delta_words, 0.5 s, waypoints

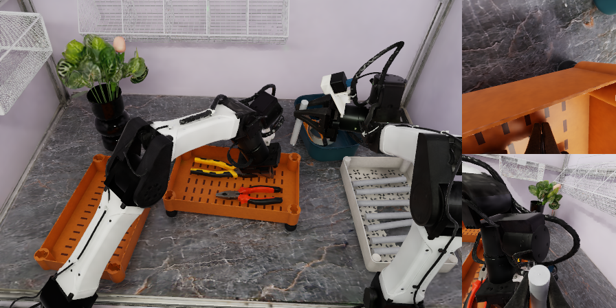R 162 526 645, -95 7 30, 29 -14 95, 15. L 105 713 617, 40 91 10, 89 -37 -26, 0. Camera 768, 0 72 69, 100 -1 0

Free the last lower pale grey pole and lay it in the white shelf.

R right 2 down 11 away 5 tipnear 3 cw 2 tipright 1 close 15 L left 5 down 10 near 2 tipnear 1 tipleft 1
